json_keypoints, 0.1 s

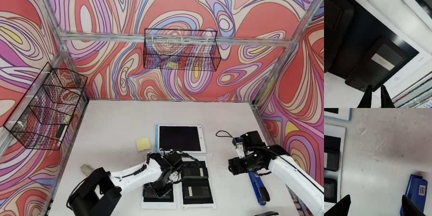R 237 -265 116, 23 3 -97, 16 -99 1, 75. L 167 100 58, -2 3 -100, -83 -56 0, 11. Camera -87 114 894, 66 -4 -75, -3 -100 3
{"right": {"points": [209.6, -269.3, 232.8, 229.5, -218.5, 115.8, 244.9, -312.3, 116.4]}, "left": {"points": [169.9, 97.2, 177.9, 154.5, 91.4, 58.0, 180.4, 109.1, 57.9]}}

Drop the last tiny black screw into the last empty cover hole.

{"right": {"points": [209.4, -269.3, 232.7, 229.3, -218.4, 115.7, 244.7, -312.5, 116.2]}, "left": {"points": [170.5, 96.2, 177.9, 155.6, 89.5, 58.0, 181.3, 107.1, 57.9]}}
